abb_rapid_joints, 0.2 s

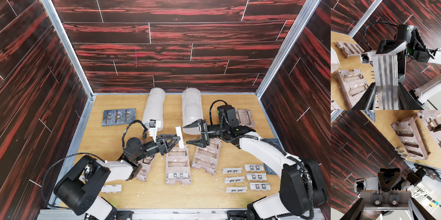R joints 21 86 58 -10 -61 99, 292 -39 221, 4 95 -30, -70 -19 -69, 62. L joints -33 88 26 69 36 -50, 272 14 225, 36 -93 11, -68 -18 72, 28. Camera -111 57 890, 63 0 -78, 0 -100 -1
T_ROB_R: MoveAbsJ [21.0,85.9,57.9,-10.1,-61.4,98.7], vmax, fine, tool0;
T_ROB_R: g_MoveTo 62.2;
T_ROB_L: MoveAbsJ [-32.6,87.6,26.1,69.5,35.6,-50.2], vmax, fine, tool0;
T_ROB_L: g_MoveTo 28.2;

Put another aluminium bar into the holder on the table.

T_ROB_R: MoveAbsJ [21.7,85.5,57.8,-9.6,-60.8,99.8], vmax, fine, tool0;
T_ROB_R: g_MoveTo 62.0;
T_ROB_L: MoveAbsJ [-32.6,87.5,26.1,69.3,35.6,-50.2], vmax, fine, tool0;
T_ROB_L: g_MoveTo 0.0;
